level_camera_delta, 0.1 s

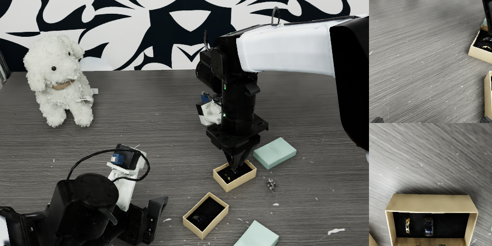R 84 515 470, 3 100 -4, 84 0 55, 16. L -92 492 375, 40 43 81, 89 3 -46, 76. Camera 570, -3 66 75, 100 4 0

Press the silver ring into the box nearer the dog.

R523473488503506502499 L448482542501475498501
